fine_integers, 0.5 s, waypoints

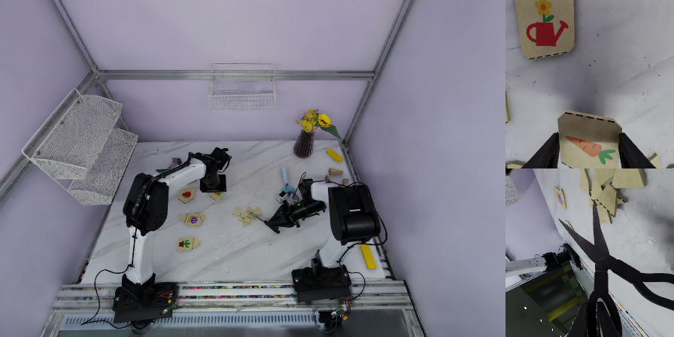R 192 -153 90, -13 88 -46, -21 -48 -85, 8. L 384 65 53, 20 -1 -98, -4 -100 0, 54. Camera -179 -38 904, 62 -6 -79, -10 -100 0
19231,-15273,9020,-20522,1393,2712,829,38358,6499,5341,31195,-587,3189,5401

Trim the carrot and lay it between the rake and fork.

19255,-15244,9006,-20464,1401,2709,0,39952,11143,5079,31114,-1135,2613,4861
